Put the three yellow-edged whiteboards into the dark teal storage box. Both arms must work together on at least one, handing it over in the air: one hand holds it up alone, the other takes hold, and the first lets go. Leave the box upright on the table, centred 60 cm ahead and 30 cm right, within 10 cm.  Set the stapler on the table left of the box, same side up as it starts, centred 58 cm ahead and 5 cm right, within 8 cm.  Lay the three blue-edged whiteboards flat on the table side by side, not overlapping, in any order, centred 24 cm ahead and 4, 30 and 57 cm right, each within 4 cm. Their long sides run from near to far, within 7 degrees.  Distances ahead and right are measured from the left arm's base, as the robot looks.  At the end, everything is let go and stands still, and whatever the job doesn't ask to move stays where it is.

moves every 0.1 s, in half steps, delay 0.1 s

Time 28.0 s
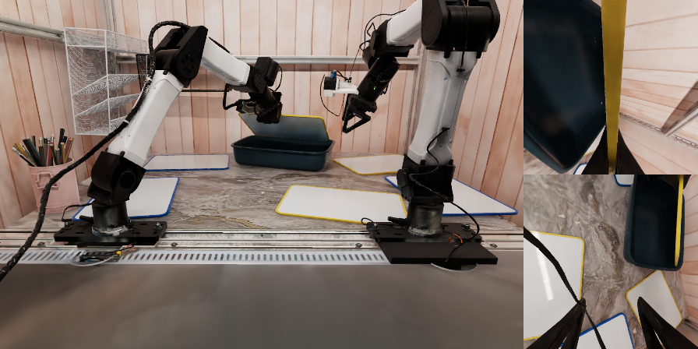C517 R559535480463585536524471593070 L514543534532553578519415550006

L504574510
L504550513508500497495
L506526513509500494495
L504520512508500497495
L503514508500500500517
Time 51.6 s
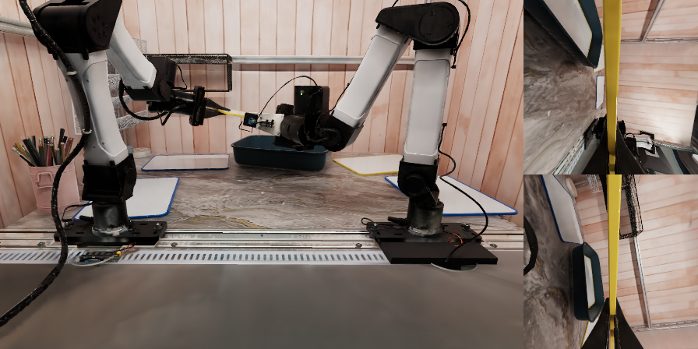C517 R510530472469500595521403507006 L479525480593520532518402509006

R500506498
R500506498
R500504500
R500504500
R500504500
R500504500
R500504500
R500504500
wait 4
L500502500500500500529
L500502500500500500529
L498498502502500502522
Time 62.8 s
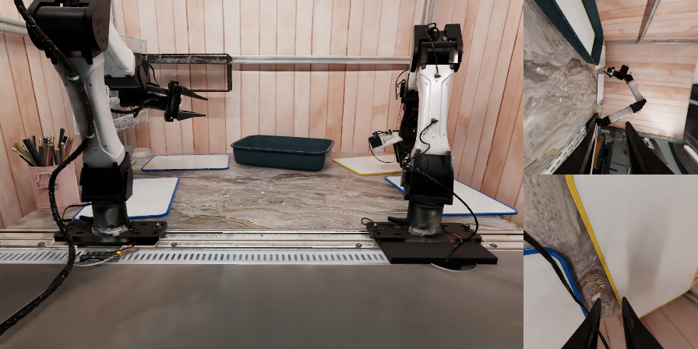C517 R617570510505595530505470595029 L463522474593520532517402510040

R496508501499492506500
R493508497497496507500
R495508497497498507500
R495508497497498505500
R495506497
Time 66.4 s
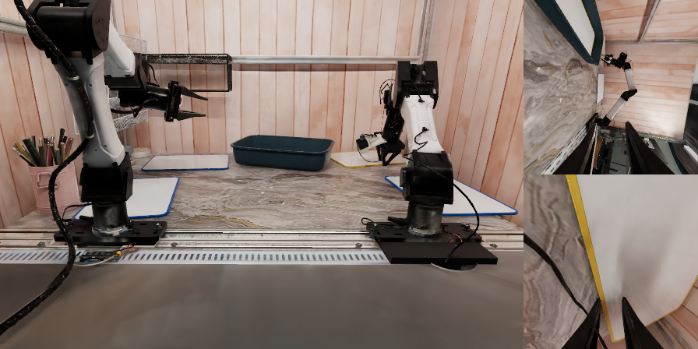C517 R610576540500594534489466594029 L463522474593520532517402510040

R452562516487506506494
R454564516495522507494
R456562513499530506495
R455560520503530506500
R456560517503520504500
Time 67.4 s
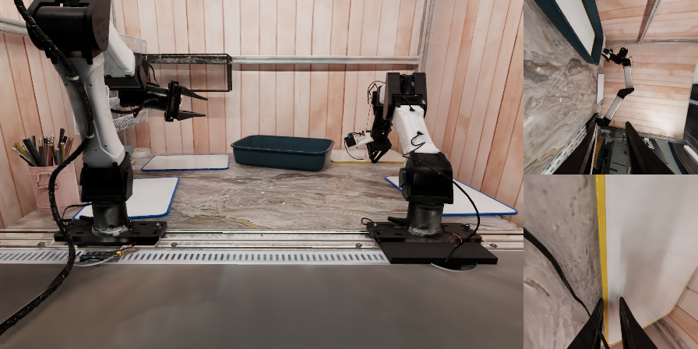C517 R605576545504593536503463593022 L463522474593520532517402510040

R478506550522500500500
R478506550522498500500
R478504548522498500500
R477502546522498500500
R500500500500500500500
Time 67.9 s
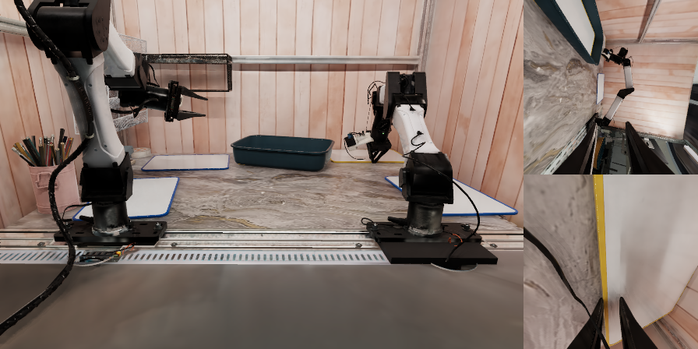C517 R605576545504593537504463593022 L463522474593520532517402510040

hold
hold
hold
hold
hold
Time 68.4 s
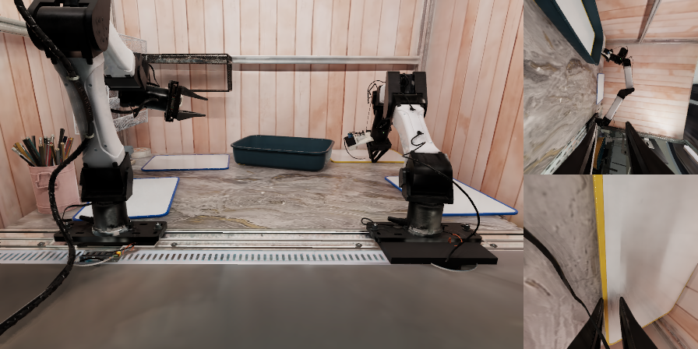C517 R604576545504593537504463593022 L463522474593520532517402510040

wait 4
R496510513506500501500
R495522521508498501500
R494506536522498500500
R494490552536496498500
R495480556546496498506
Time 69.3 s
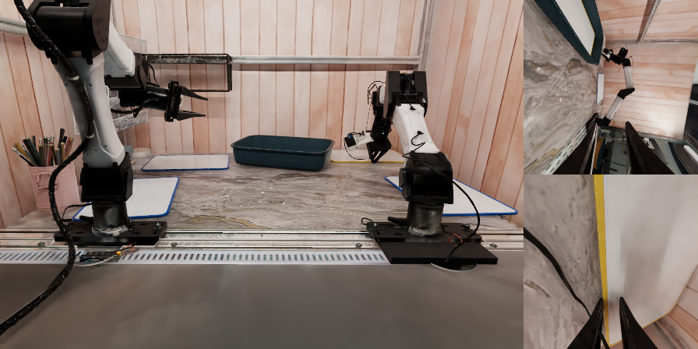C517 R604576545504592539504461592022 L463522474593520532517402510040

R496468560552496497506
R494460564557496499500
R495452566559496498500
R494442564567496499506
R494432562575494500506
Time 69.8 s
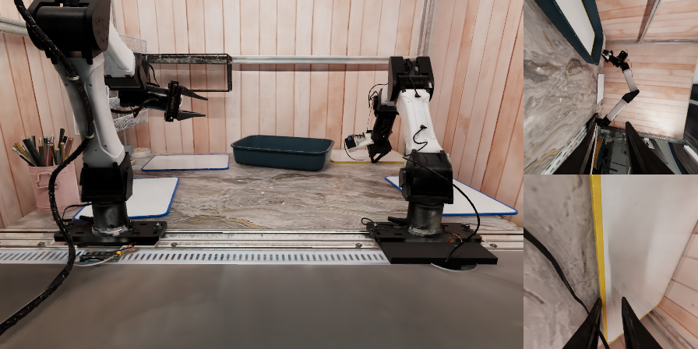C517 R604575546505585553503447585030 L463522474593520532517402510040

R495426556581494499500
R494420552583494498500
R496416551583496498500
R497412553581496499500
R497416555577498497500
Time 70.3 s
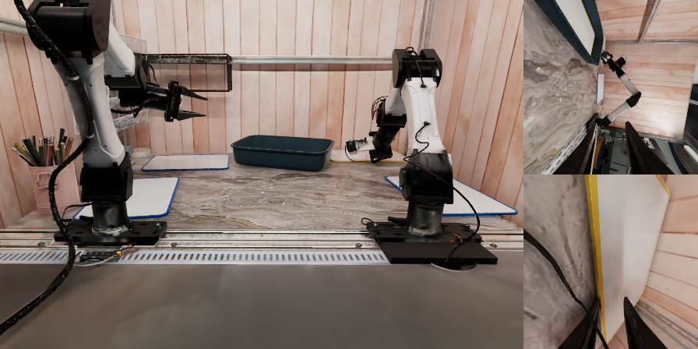C517 R604573547504565576502424565034 L463522474593520532517402510040

R500424551569498499500
R502440548557500501500
R505458544543502503500
R507450531535502502500
R506436523529502501500
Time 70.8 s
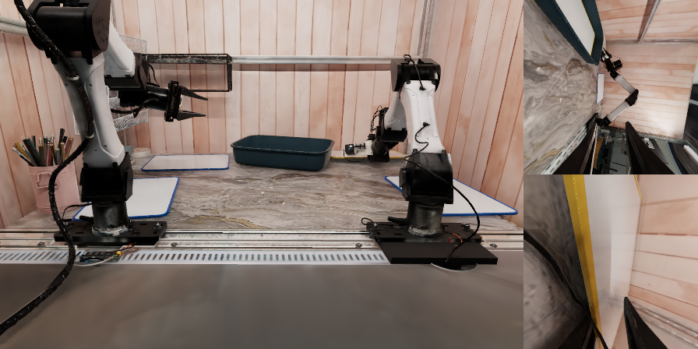C517 R604573552503548588503412548034 L463522474593520532517402510040

R507438517524502500473
R507442515522502500473
R507442515520502499486
R505474505508504501500
R505496495
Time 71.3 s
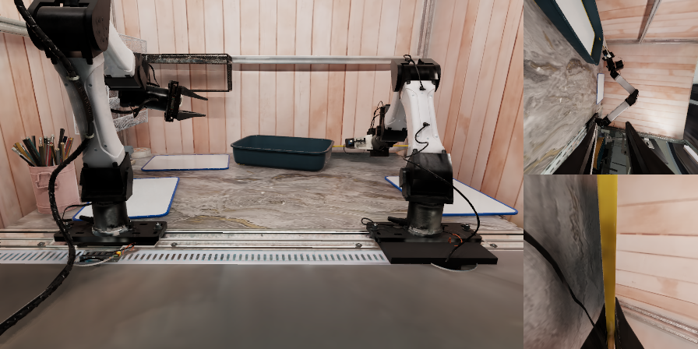C517 R604566555503538592502408538007 L463522474593520532517402510040

R505496495
R505496495
R505486491500504500494
R504476489500504500494
R503454481500502502494
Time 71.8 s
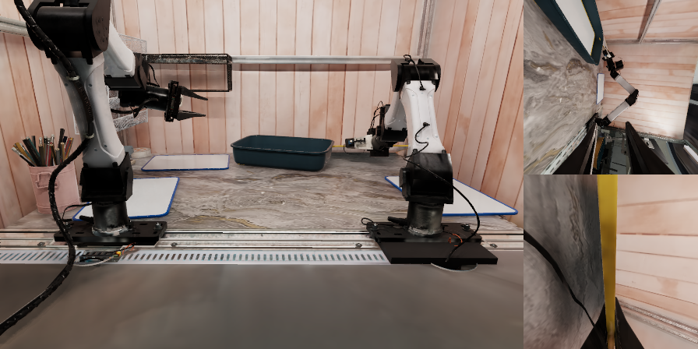C517 R604565555503538592502408538006 L463522474593520532517402510040

R502432475
R504414473
R504400475
R504412485
R501422494508500501495
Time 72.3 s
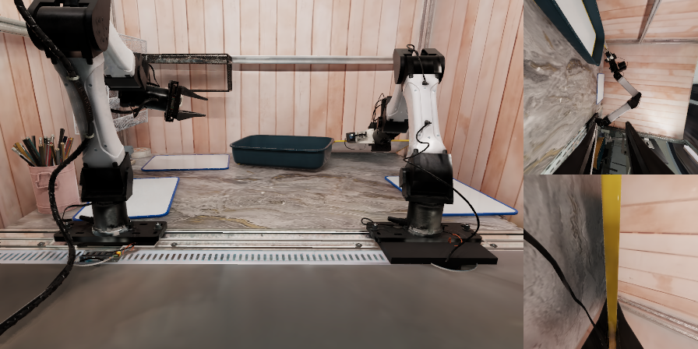C517 R604559550504544590503410544006 L463522474593520532517402510040

R502432502512500502495
R503434504514500502495
R505434503514500502495
R503434504514500502495
R501436504514500502495
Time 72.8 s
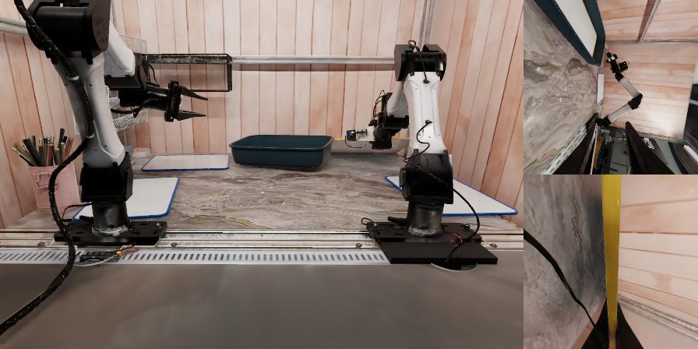C517 R604558549505545589503411545006 L463522474593520532517402510040

R499442508514498502495
R500458510514498498495
R502480510510498496495
R501494508505498495495
R503496508505500495495
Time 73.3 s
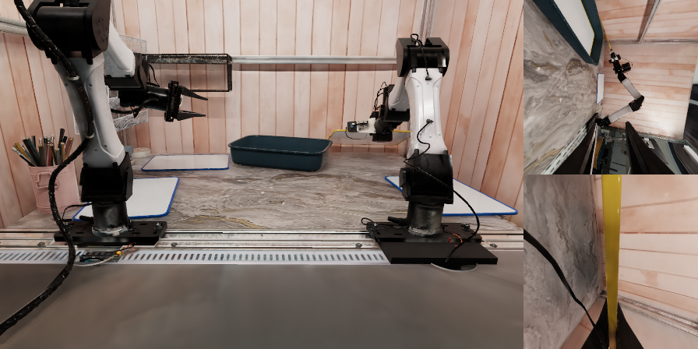C517 R603551550503541591505409540006 L463522474593520532517402510040

R503498506
R503500506
R503506504
R502510502
R502510502
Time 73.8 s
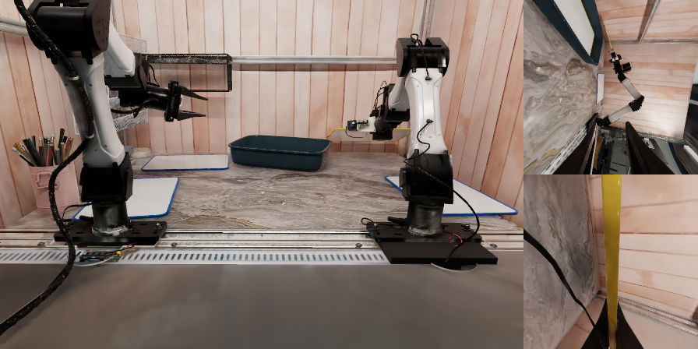C517 R604549551503538593503407538006 L463522474593520532517402510040

R504512499
R502512500
R481498485494506503495
R463484470491512508495
R425466452489518510495
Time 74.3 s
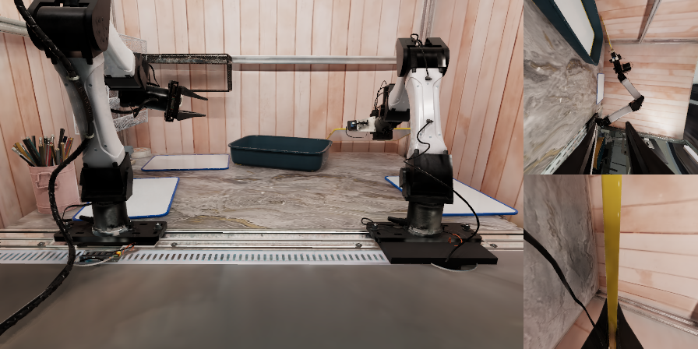C517 R603551550506539592503408539006 L463522474593520532517402510040

R389440439488522514495
R369418445494524511495
R368418451495528509495
R381442453493532507495
R391468453487534504495
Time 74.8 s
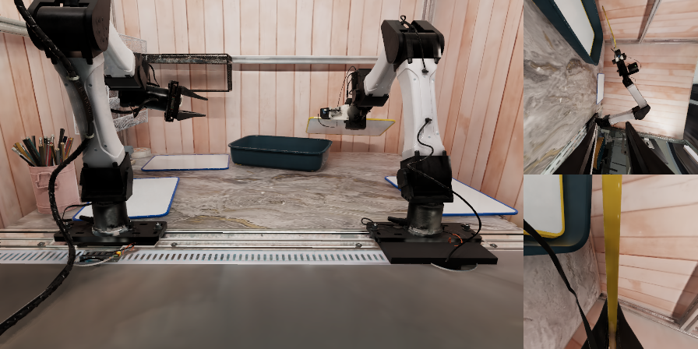C517 R574538542510541590510409541006 L463522474593520532517402510040

R396474460486534502495
R397462464490534500495
R393460469494532499495
R392474471491532497495
R392504469485530494495
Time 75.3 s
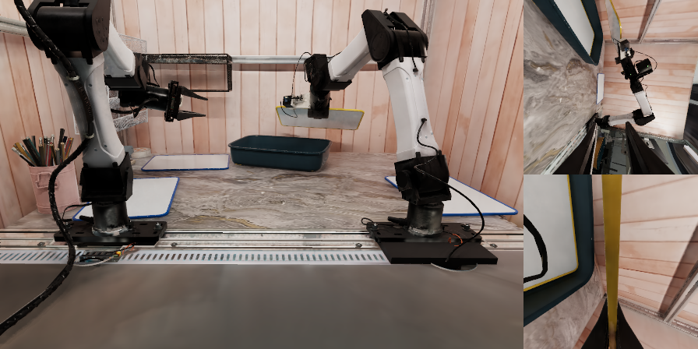C517 R545528538519543589515410540006 L463522474593520532517402510040

R393528465480528491495
R408538459478526489495
R422536458480526489495
R451530462482524489495
R474526466486522488495
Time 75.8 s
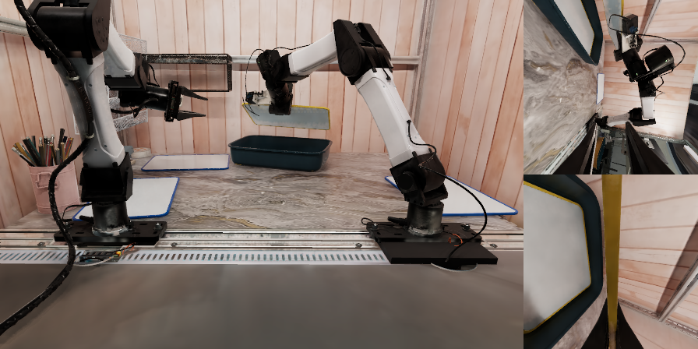C517 R517529535524548585518412544006 L463522474593520532517402510040

R505524471488518488495
R520522476490516488495
R528518483492514489495
R524514486494512489495
R520512489494510491495
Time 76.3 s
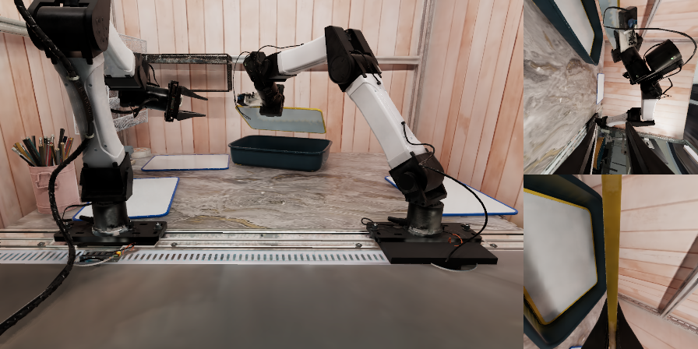C517 R515531532528550582519413546006 L463522474593520532517402510040

R521510490494510491495
R517510491494508491495
R513508494497506492495
R507508495
R504504497
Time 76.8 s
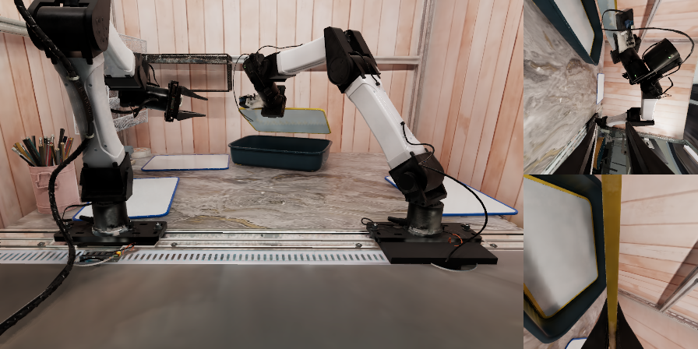C517 R518531531533550580518414547006 L463522474593520532517402510040

hold
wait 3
R496516499498498502495
R495530497
R495560497
R495582497
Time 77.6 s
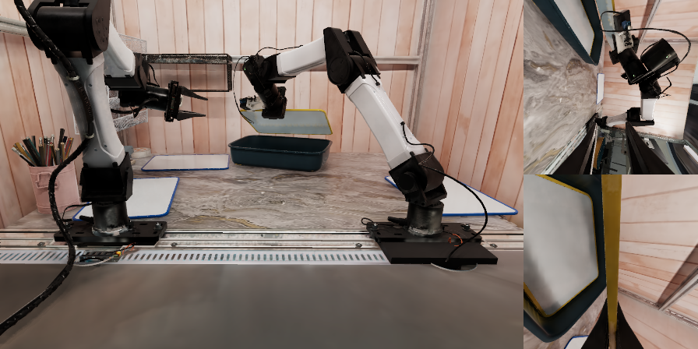C517 R519535531535551579517414548006 L463522474593520532517402510040

R492572503
R491556508503496508495
R492562512498494511495
R489572510494492511495
R491576510492492512495
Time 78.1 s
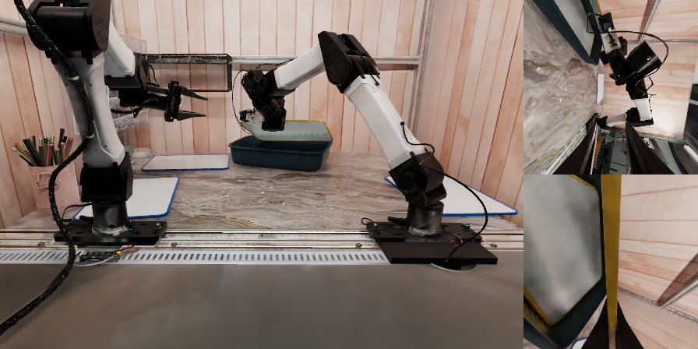C517 R519541531537545581515411543006 L463522474593520532517402510040

R491580510489492510495
R493576507482492511517
R493570507478490514517
R491572495464490516528
R494550487460494517515
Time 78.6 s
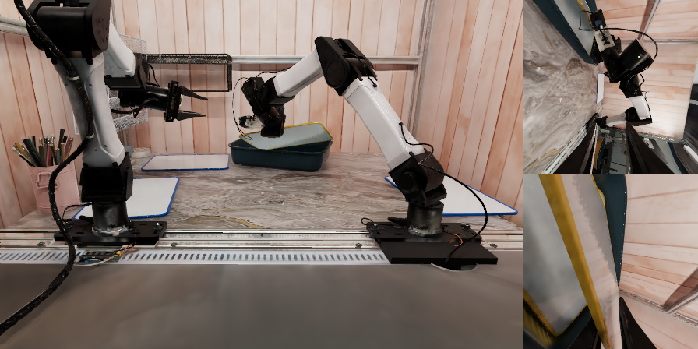C517 R518549532534550579516414548028 L463522474593520532517402510040

R490536477459496521516
R490540465455496520508
R491556457450496516509
R492566453448496515505
R496568452450496514500
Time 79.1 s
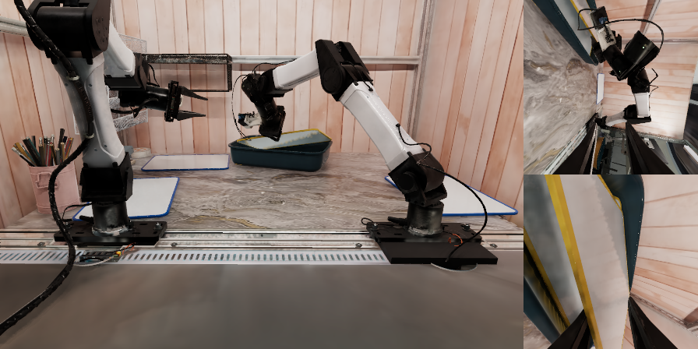C517 R515551530528567569525426562047 L463522474593520532517402510040

R498562450450496514500
R500536451461498511500
R496512454471498507500
R495484444478498504500
R488460441485498505500
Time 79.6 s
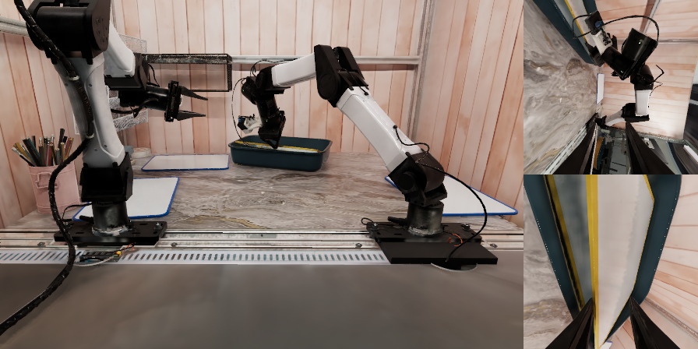C517 R515555524525578557528438573048 L463522474593520532517402510040

R490464449487498504500
R491466459489498506500
R499468472493498505500
R505472479493498505500
R505474481493498505500
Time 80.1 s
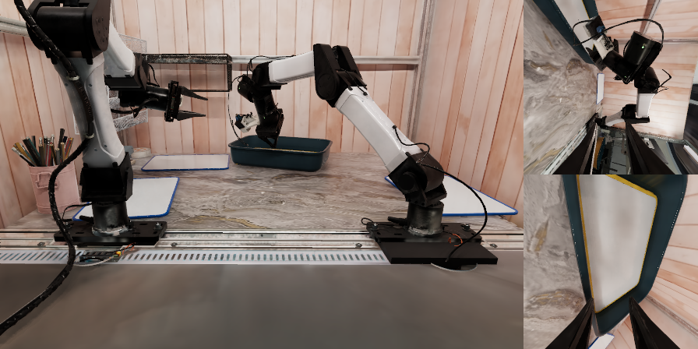C517 R513553521526580555528440575048 L463522474593520532517402510040

R505474481493498505500
R501476484495498507500
R500482490497498507500
R499494494
R499510496
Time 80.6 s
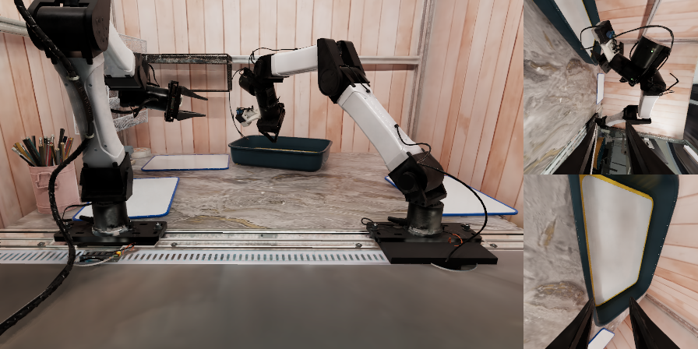C517 R513547518522581554530441575048 L463522474593520532517402510040

R502520498
R502518498
R502518500
R502516500
R502516500
R500514500
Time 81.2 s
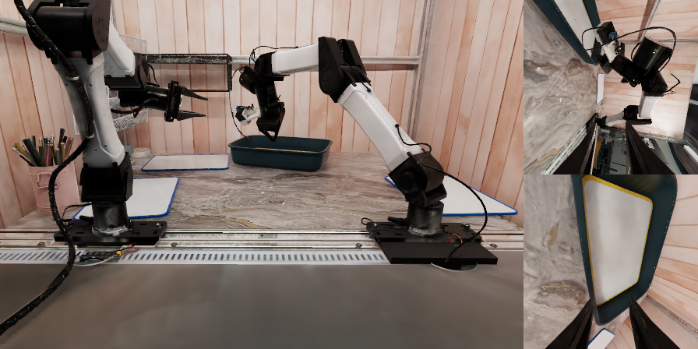C517 R513548518522582553529442576048 L463522474593520532517402510040

R500512502
R500508502
R500508502
R498508502 L492514513487492508500
R498508502 L482530527476486514500
R500508502 L468552550460472527500
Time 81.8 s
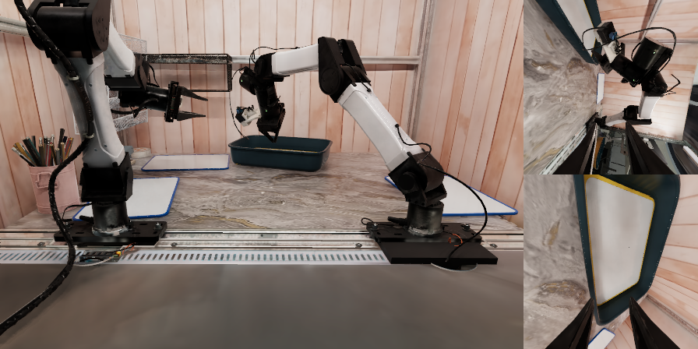C517 R513549518522582553529443577048 L463523475592522532518403515040

R500506502 L458568564449462535500
L451580569444454542500
L444588568438450543500
L440592569440444544493
L440594567440440544493
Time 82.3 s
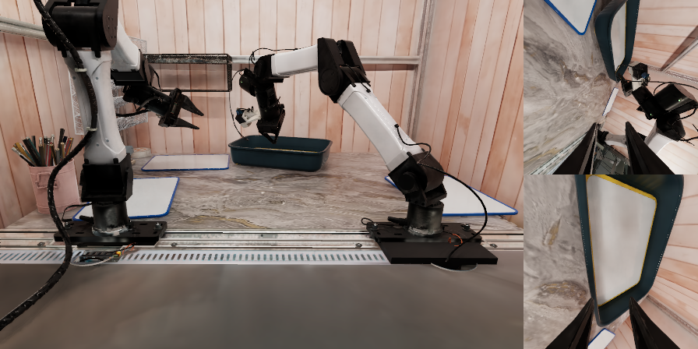C517 R513549518523582553529443577048 L455536488576552540530418549038

L438594565445436546493
L434592568449434545500
L431592570453432546500
L429590571457428546500
L426590569459426547500
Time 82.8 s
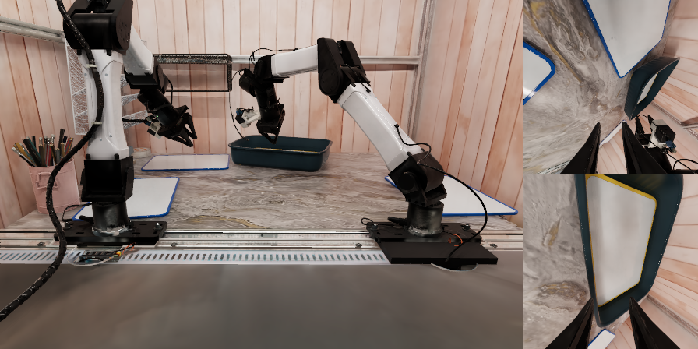C517 R513550518523582553529443577048 L446554501545580539526446580031

L426586567463424547500
L427578563469428546500
L430572554473432543500
L438556539478444536500
L446544527483454529500
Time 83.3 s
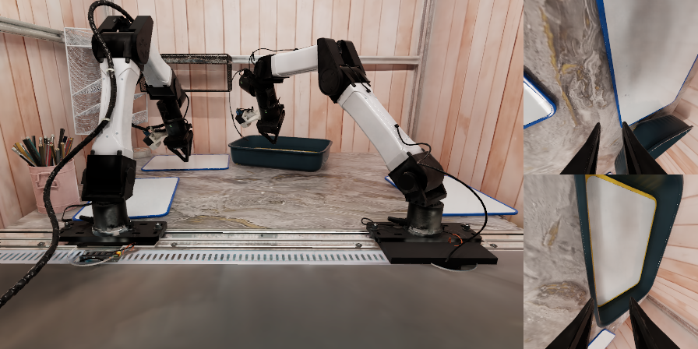C517 R513550518523582553529443577048 L438569514511594533504466594031

L459526509487468522500
L471514499490478516500
L481506493494486511500
L485504494493490509500
L487504496495492509500
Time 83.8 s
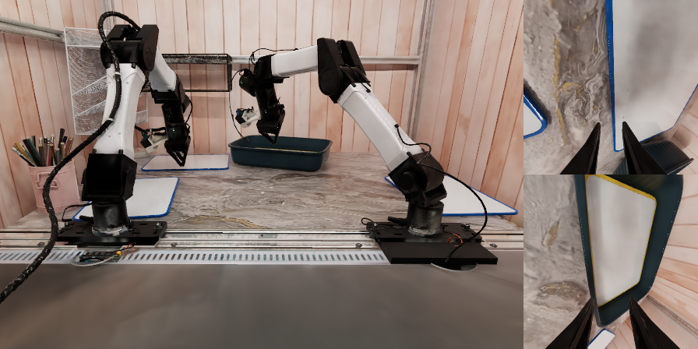C517 R513550518523582553529443577048 L434572516502595530495470595031

L487504496495492509500
L491506495495494507500
L493506495497496505500
L495504497
hold
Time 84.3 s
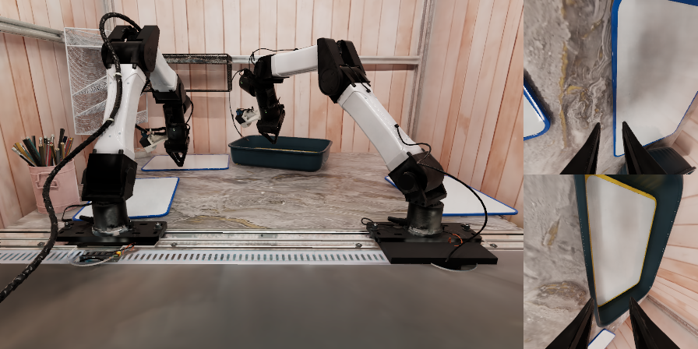C517 R513550518523582553529443577048 L432573515498596529493471596031

hold
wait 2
L501508504
L500520510
L500528510
L500532512
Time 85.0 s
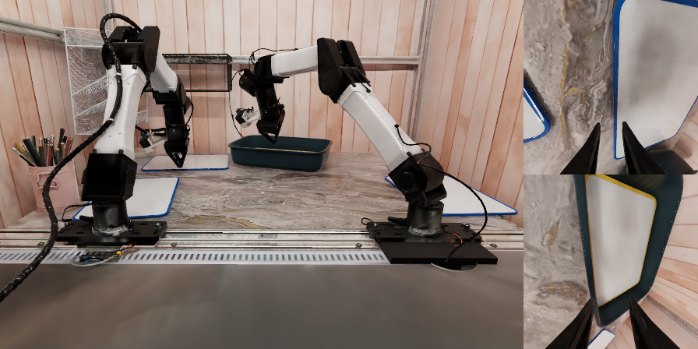C517 R513550518523582553529443577048 L432575515497596527493473596031

L500526512
L500524512
L499526508
L501530504
L499538496496500501500
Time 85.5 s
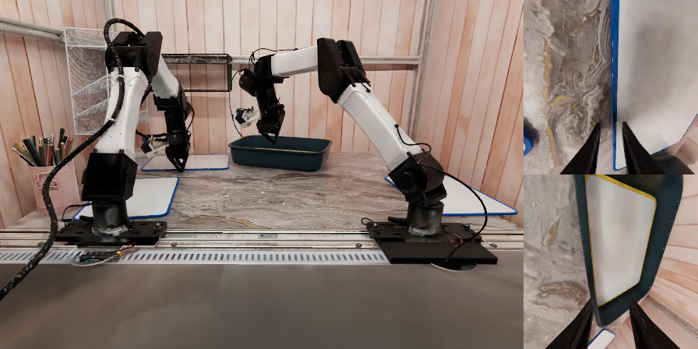C517 R513550518523582553529443577048 L432578517497596529493471595031

L499546492494500499500
L498546498494500501500
L497546507494500501500
L497542521
L497540529496500501500
L495538533
L495538541
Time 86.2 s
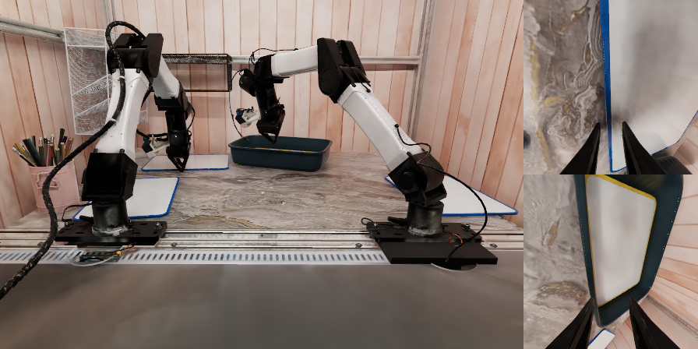C517 R513550518523582553529443577048 L433578522497595530493470595031

L495542533494502499500
L495546533492504499500
L495546543492504499500
L494546548492504499500
L492550548492504499500
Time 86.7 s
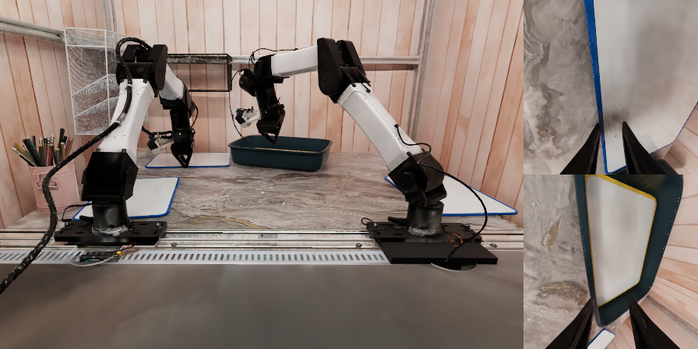C517 R513550518523582553529443577048 L433578534497595531493469595031

L491548544490504500500
L491552542490504500500
L490550538488506500500
L492548524492510499492
L492548512494514499493
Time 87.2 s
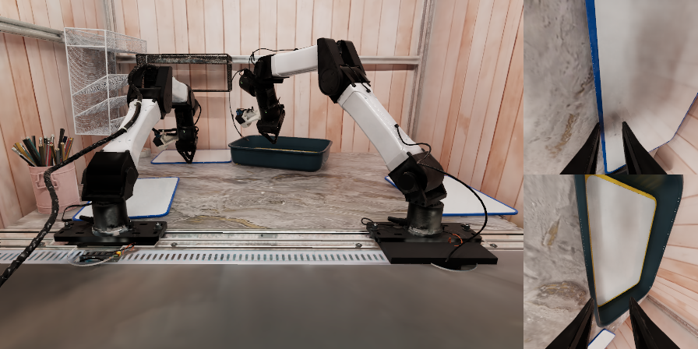C517 R513550518523582553529443577048 L434578547498594534495466594028

L494552499494512499494
L492550503498512498500
L493534521508508499500
L493518542518506497500
L494508550522506498500
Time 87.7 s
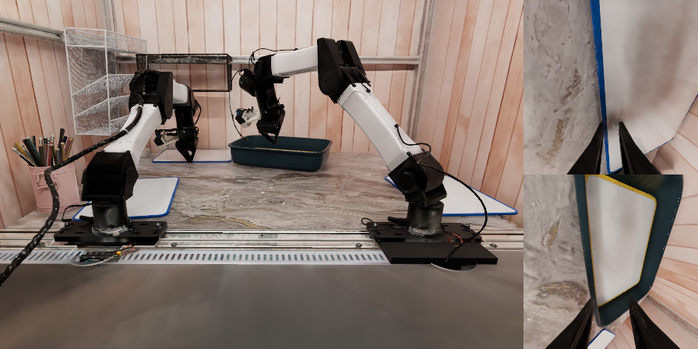C517 R513550518523582553529443577048 L434578548499593536499464593023

L495500556524504498500
L493500554524504498500
L495500554524504498500
L495500554524504498500
L494498552524504498500
L500500500500500500500
hold
hold
hold
L496500503
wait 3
L500510512504502499500
L500520522510504496500
L498504539524504496500
L501488555536504496500
L500478559546504496507
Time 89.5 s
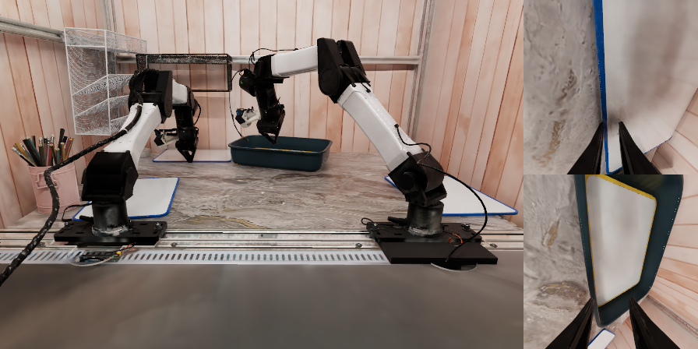C517 R513550518523582553529443577048 L434578548499593538500462593023

L501466565552502497507
L499458567558502496505
L499450569560502498500
L501440567569502499505
L501428565577502497505
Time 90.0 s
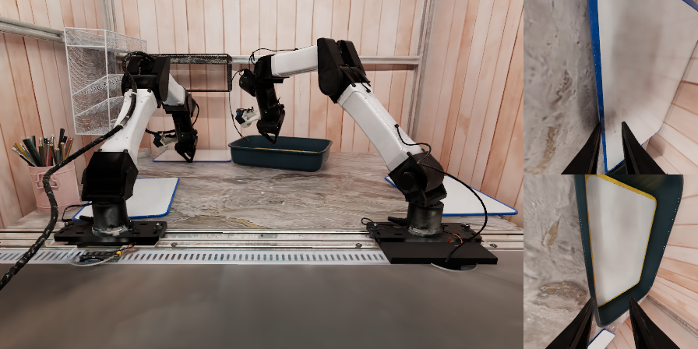C517 R513550518523582553529443577048 L434577549500585552499448585032

L500422559583502498500
L501416553585502498500
L501412553583502500500
L501408555581502501500
L501414557575502500500
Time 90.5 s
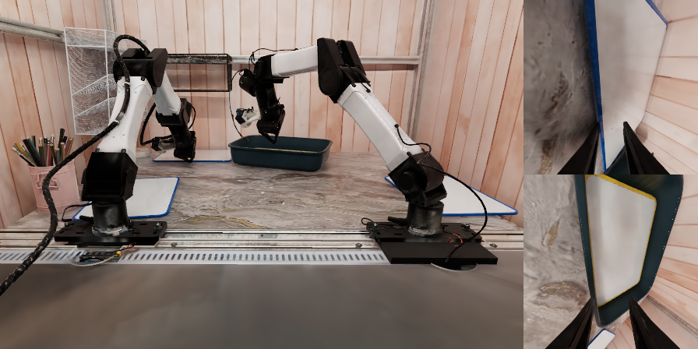C517 R513550518523582553529443577048 L434576550501566575499425566034

L501422555569500501500
L502440550559502500500
L501462544547502502500
L501458532537502502500
L502446522529502501500
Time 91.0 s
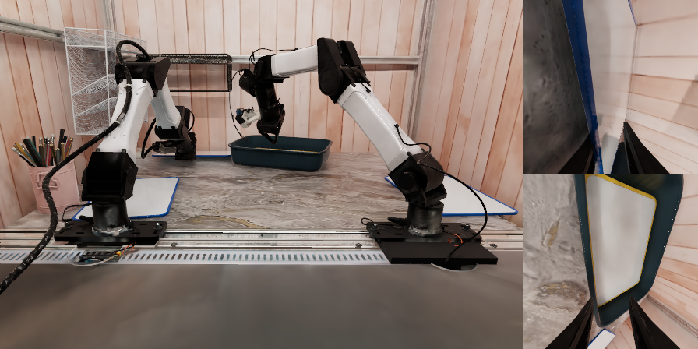C517 R513550518523582553529443577048 L434574556501548588498412548034

L503440516525502502472
L502444514523502502472
L502446512521502503486
L500474502509502503500
L499488496
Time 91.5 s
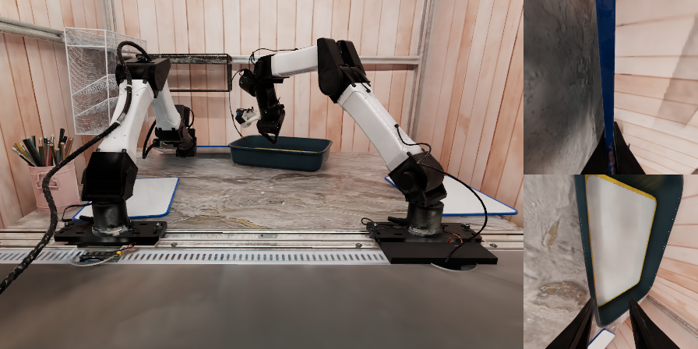C517 R513550518523582553529443577048 L434568558501539592498408539007

L501490496
L501490496
L501480492502502502494
L500470490502502502494
L501448482502502502494
